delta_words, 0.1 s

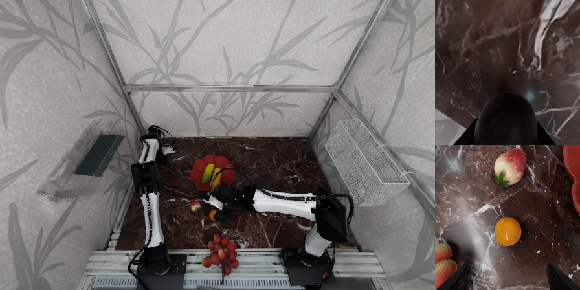R 11 802 317, -37 91 18, 40 -1 92, 78. L -357 872 664, -16 97 20, 55 25 -80, 50. Camera 907, 0 74 67, 100 0 0

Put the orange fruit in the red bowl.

R left 2 down 4 near 1 tipright 1 open 1 L up 8 away 1 tipaway 1 close 5
